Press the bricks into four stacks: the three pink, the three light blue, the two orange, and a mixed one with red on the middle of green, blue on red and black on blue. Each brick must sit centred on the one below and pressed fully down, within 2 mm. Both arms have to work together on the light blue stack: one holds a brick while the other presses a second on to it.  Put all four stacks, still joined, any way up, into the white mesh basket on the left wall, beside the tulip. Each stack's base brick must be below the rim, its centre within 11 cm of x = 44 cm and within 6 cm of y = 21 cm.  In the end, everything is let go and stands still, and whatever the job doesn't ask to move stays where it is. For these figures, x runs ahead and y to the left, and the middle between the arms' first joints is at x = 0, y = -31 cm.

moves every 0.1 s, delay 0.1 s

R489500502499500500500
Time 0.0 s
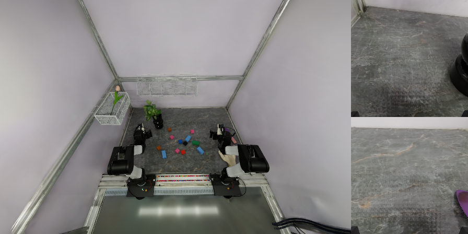C551 R592705373500539592600502499094 L429707374489544589599496513094

R478501503497500500500
R468502505490499500460
R468500507483500500460
R470497509479501500477
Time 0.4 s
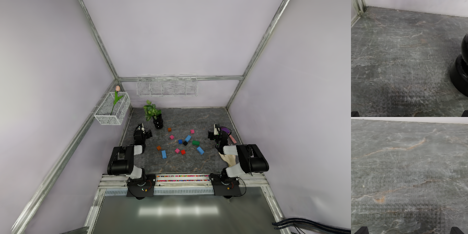C551 R584707374496545589600501503066 L429707374489544589599496513094

R471498504476502500500
R471506498472502499500
R471512493470502498500
R472516492468502497500
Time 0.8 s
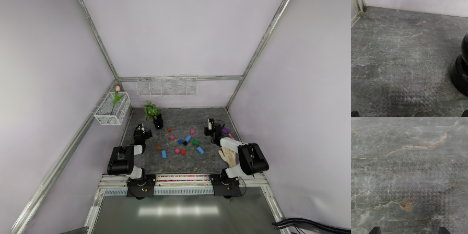C551 R571702380494562578600503506055 L429707374489544589599496513094

R472519490467501497500
R472518489467501496500
R472515489468501496500
R471513488468501496500
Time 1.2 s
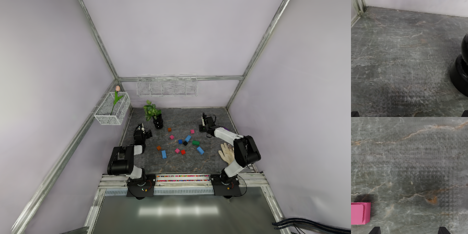C551 R561705382494579561600502507055 L429707374489544589599496513094

R472511486469500496500
R482510484475501497500
R484510481477500497500
R486509481478500497500
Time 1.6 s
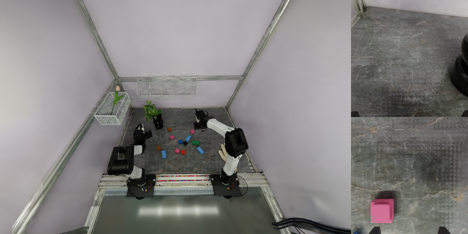C551 R551707383496592539600501508055 L429707374489544589599496513094

R483506487480500497500
R485504488483500498500
R489504486486500498500
R492504486488500498500
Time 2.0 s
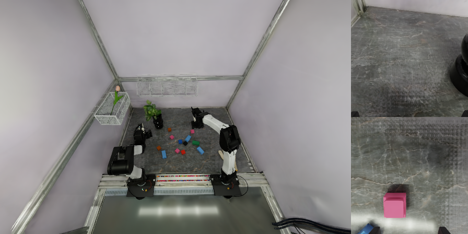C551 R546707384497596527600501508055 L429707374489544589599496513094

R491503488491500498500
R490503491492500499500
R490503492493500499500
R490502494493501499500
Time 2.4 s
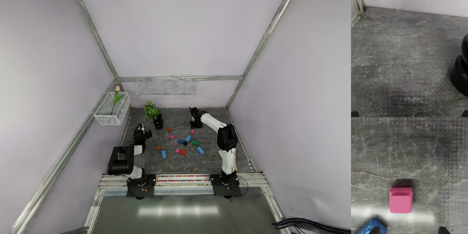C551 R544708383497597522600501509055 L429707374489544589599496513094

R492502493494501499500
R495502493495501499500
R498502492495501499500
R499502493496500499500
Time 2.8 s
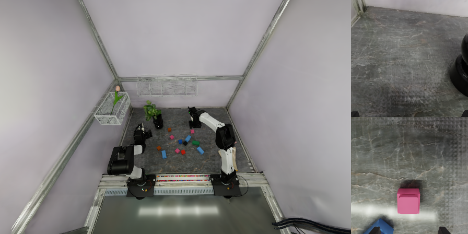C551 R542708383497598520600501509055 L429707374489544589599496513094

R499502494496500499500
R498502495497500499500
R498502495
R499501496
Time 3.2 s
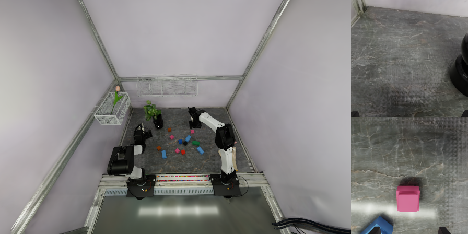C551 R542708382498598519600500508055 L429707374489544589599496513094

R500500498
hold
hold
hold
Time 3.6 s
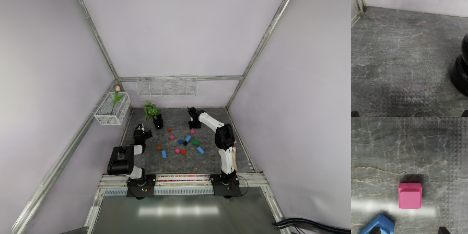C551 R541708382498598517600500509055 L429707374489544589599496513094

hold
R500512502
R500523504
R501524503
R501528502
R501525503
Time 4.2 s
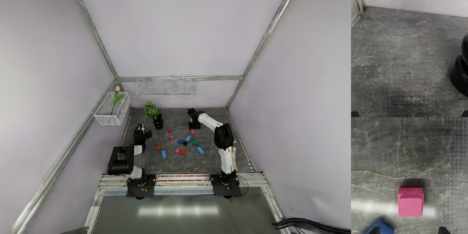C551 R541714382499599516600500509055 L429707374489544589599496513094

R501523503
R502521503
R502517502
R502515502
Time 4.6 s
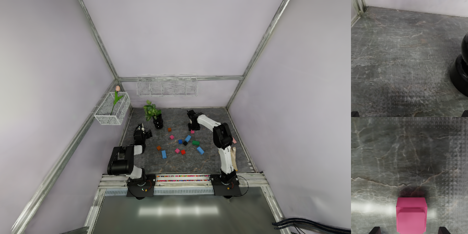C551 R541718383499599517600500509055 L429707374489544589599496513094

R502514501
R503515500
R503517499
R503516499
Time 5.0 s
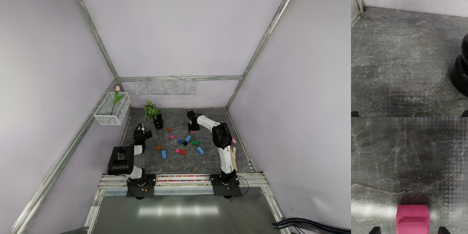C551 R541721383498598517600500509055 L429707374489544589599496513094

R503513499
R503509499
R503507499
R503507499
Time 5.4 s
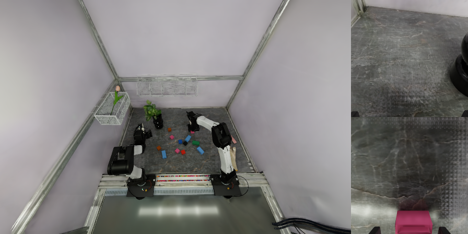C551 R541723384498598518600500509054 L429707374489544589599496513094

R504507498
R504507498
R503506498
R501503499
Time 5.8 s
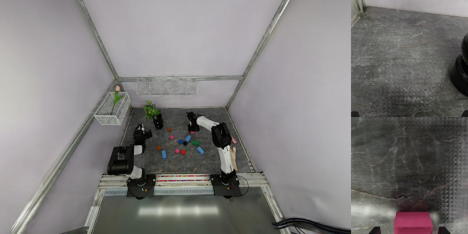C551 R541724383499599517600500509054 L429707374489544589599496513094

hold
hold
R501500500499499500462
R501500500499499500462
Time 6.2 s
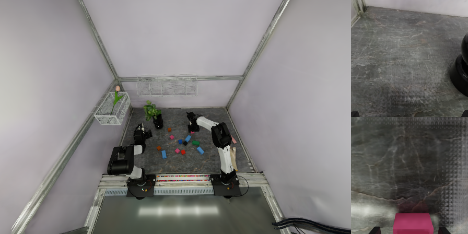C551 R541724383498598517600500509037 L429707374489544589599496513094

R501500500500499500479
R501500500500499500487
R501500500500500500487
R501500500500500500487
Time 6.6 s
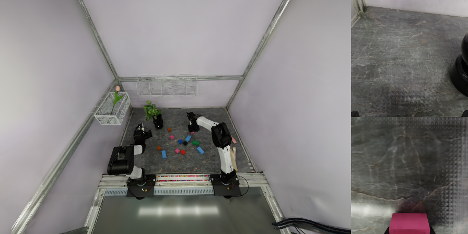C551 R541724383498599517600500509030 L429707374489544589599496513094

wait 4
R500489499500499500490
R499478497
R489468486500491500490
R479458475500484500490
R471458469502480501490
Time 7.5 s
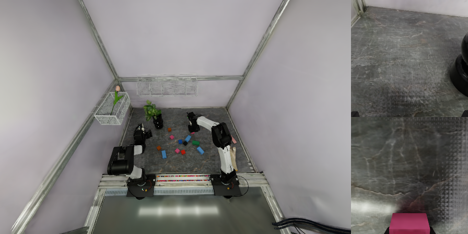C551 R541724381499599514599499512030 L429707374489544589599496513094

R464460463504478502490
R468469465503481502490
R471478464502482502490
R472482466502482502490
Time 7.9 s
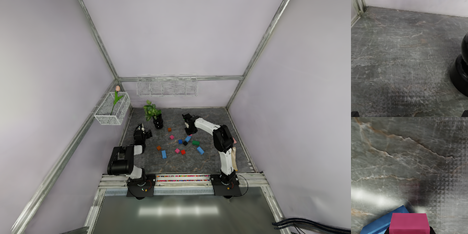C551 R532717371496599514595499532030 L429707374489544589599496513094

R473482467502483502490
R469479468504482503490
R468477468504482504490
R470478470504483504490
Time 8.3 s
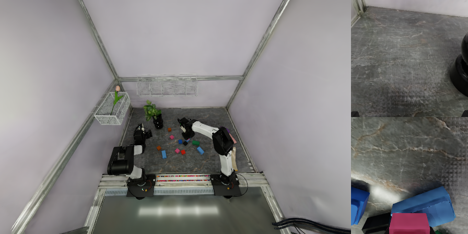C551 R524717359495599511588499548030 L429707374489544589599496513094

R469479469504483504490
R468479468504482504490
R471480469503483504490
R472480470503486504490
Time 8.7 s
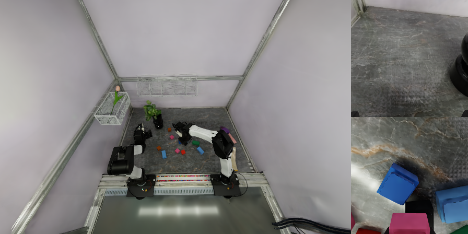C551 R514715348493599510576499565030 L429707374489544589599496513094

R475480473503489504490
R479481476503492504490
R482485480502495504490
R486488484502498504490
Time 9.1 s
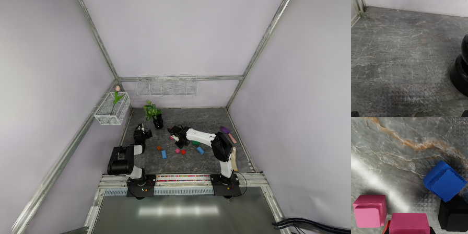C551 R509715341492599510569499572030 L429707374489544589599496513094

R488489488502499504490
R489491490502500504490
R489491492502501505490
R489492493502501505490
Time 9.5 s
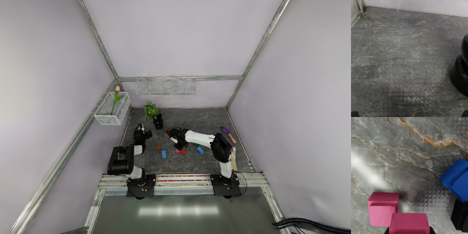C551 R507716338491599509568499574030 L429707374489544589599496513094

R489492493502501504490
R489492493502501504490
R489492493502501504490
R491493494502501504490
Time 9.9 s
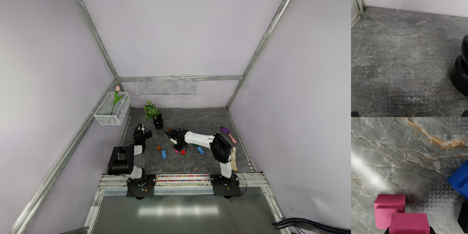C551 R505717336490599509568499574030 L429707374489544589599496513094

R492493495502501504490
R492492496502501503490
R492490497502501504490
R492490497502501503490
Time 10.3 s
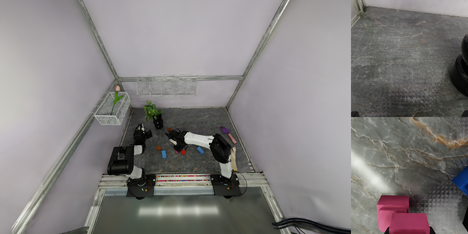C551 R505718335490599510568500574030 L429707374489544589599496513094

R493490498502501503490
R493490497501501503490
R494490498501501503490
R495490500501501503490
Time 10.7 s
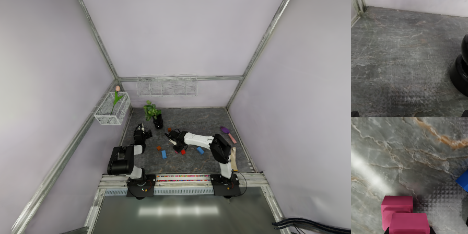C551 R504718334490599510568500573030 L429707374489544589599496513094

R496490501502501503490
R497491502
R497493501
R499498501
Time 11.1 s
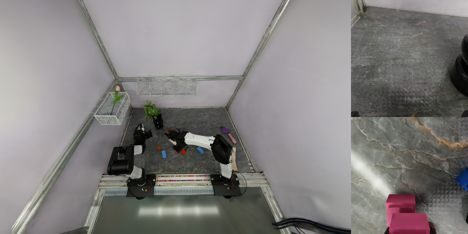C551 R504716335488599511569500573030 L429707374489544589599496513094

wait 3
R499503499
R498504497
R497506496
R497508495
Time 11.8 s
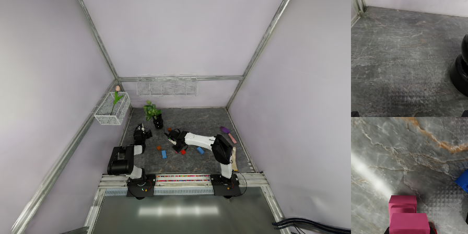C551 R502715334486598512569501573030 L429707374489544589599496513094

R499509496
R500510497
R502512497
R503513497498500498490
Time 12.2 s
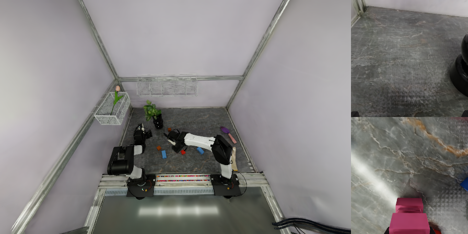C551 R501715334485598512568501573030 L429707374489544589599496513094

R504514497498500497490
R505515497498500497490
R505515497498500497490
R505515497498500497490
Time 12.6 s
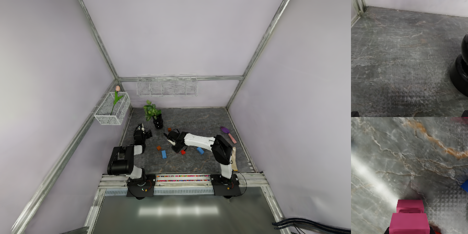C551 R501715334484598513568501573030 L429707374489544589599496513094

R505514497497500497490
R505514497497500496490
R506514497498500496490
R506514497498500496490
R506513497498500496490
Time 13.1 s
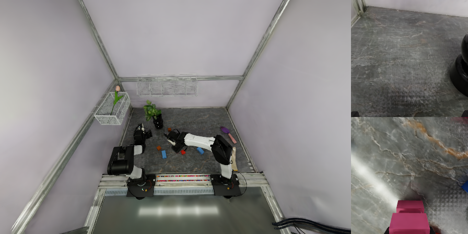C551 R501715334484598513568501573030 L429707374489544589599496513094

R505512497498500497490
R503508498
R501503499
hold
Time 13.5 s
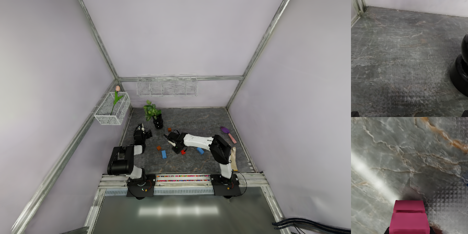C551 R502718333487599511569501573030 L429707374489544589599496513094

hold
R501501500
R502503499499500499490
R503506498
R504508498498500498490
R505508497498500497490
R506511496498500497490
R507513496497500496490
R507514496497500496490
R508515495497500495490
R509517494497500495490
R509517494497500495490
R509517494496500495490
R509517494497500495490
R509516494497500495490
R509513495497500495490
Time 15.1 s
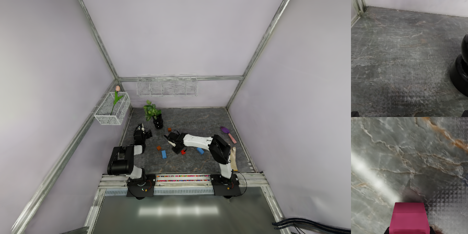C551 R502720333488599511569501573031 L429707374489544589599496513094

R509513495497500495490
R509513494497500495490
R509513494497500495490
R509513495497500495490
R509513495497500495490
R509513495497500495490
R509513495497500495490
R509513495497500495490
R509513494497500495490
R504507498499500498490
R499501501500500501490
R500501501500500500518
R500501501500500500518
R500501500500500500514
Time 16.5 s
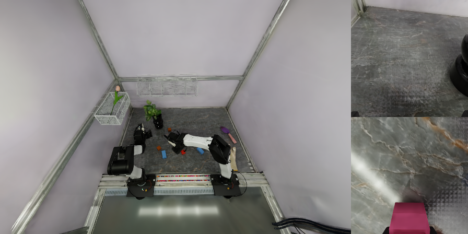C551 R502720333488599511569501573040 L429707374489544589599496513094

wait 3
R500489502500499500500
R501479503500497500500
R502474507499489499505
R501470512498482499505
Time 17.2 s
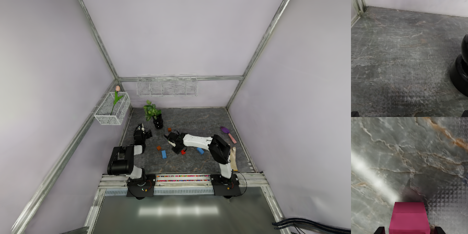C551 R502719333488599510568501574047 L429707374489544589599496513094

R503473516498476498500
R506480517497473496500
R509490515497471493500
R511495514496470493500
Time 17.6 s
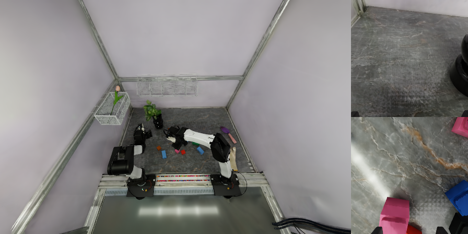C551 R502712340488599507550500586051 L429707374489544589599496513094

R511495514496470493500
R511494515497470494500
R509494516497469494500
R510495515497469494500
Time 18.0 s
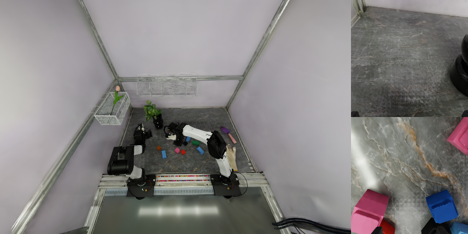C551 R504712346492600502526500596051 L429707374489544589599496513094

R510496515498470494500
R511496512498473494500
R510496509498477494500
R508497508499483495500
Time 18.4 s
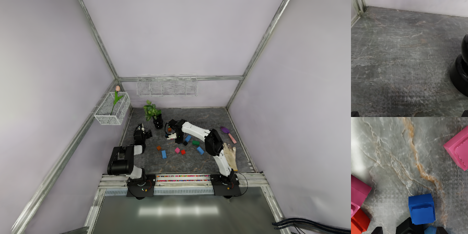C551 R505712350496600500505500600051 L429707374489544589599496513094

R508499506499487496500
R509500506499491497500
R508501507499492497500
R506500508500493498500
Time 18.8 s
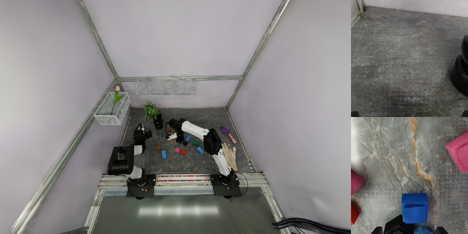C551 R507713352498600499493501600051 L429707374489544589599496513094

R505499507500495498500
R504498504500496498500
R503496503500497499500
R502496502
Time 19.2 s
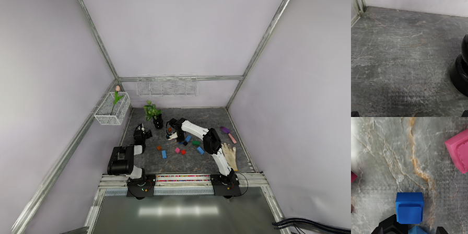C551 R507714353499600499490501599051 L429707374489544589599496513094

R502495502
R502495502
R503496501
R503498499
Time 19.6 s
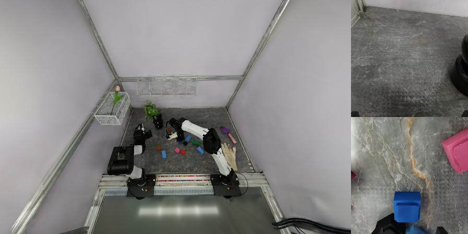C551 R507713354499600499488501599051 L429707374489544589599496513094

R503500498
hold
hold
hold
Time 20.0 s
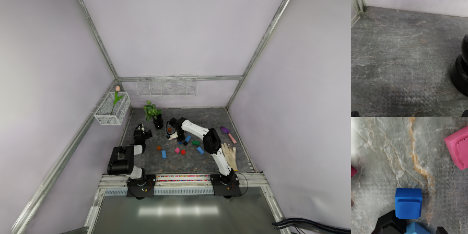C551 R508713354500600499488502599051 L429707374489544589599496513094

R500509500
R501516500
R501518500
R501520499
R499518501
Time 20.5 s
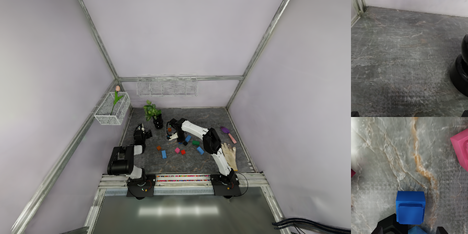C551 R509716353501600498488502599051 L429707374489544589599496513094

R499518501
R499517501
R499514501
R500514500
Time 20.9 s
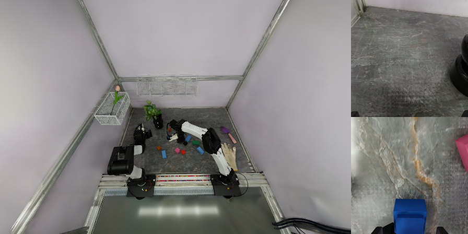C551 R509720353501600498488502599051 L429707374489544589599496513094

R500514500
R501516499
R500514500
R500512500
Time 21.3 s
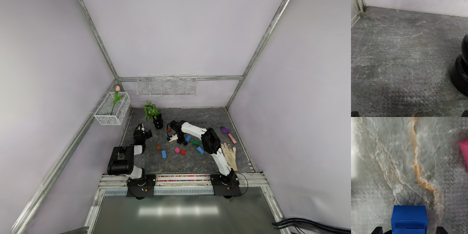C551 R509722354500600499488501599051 L429707374490544589599496513094

R500509500
R501507499
R501507499
R501507499
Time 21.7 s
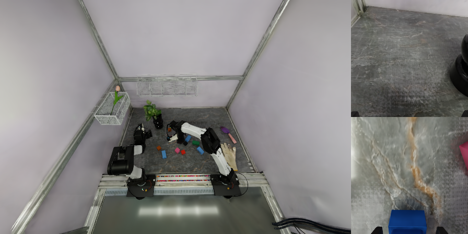C551 R508723354500600499488501599051 L429707374490544589599496513094

R501505499
R500503500
hold
hold
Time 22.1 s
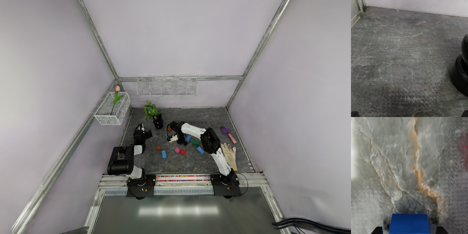C551 R509725354500600499488501599051 L429707374490544589599496513094

hold
R500500499499501500465
R500500499499501500465
R500500499500501500480
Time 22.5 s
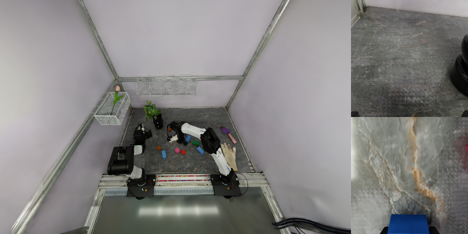C551 R509725354500600499488501599033 L429707374490544589599496513094

R500500499500501500487
R500500499500501500487
R500500499500500500487
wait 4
R500491499
R501482498
R503471489500494500490
R505460481500488500490
R506456470500482501490
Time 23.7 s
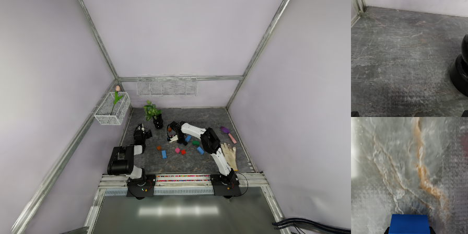C551 R510724353502600497487503599031 L429707374490544589599496513094

R506456461501477502490
R504465469502481502490
R504474472502485502490
R503480476502489502490
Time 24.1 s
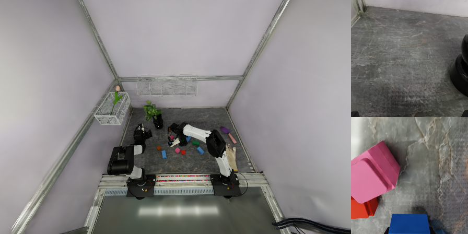C551 R512716342502600497471504596031 L429707374490544589599496513094

R503483479502491502490
R499485483503493504490
R497488488504495505490
R497490491504496505490
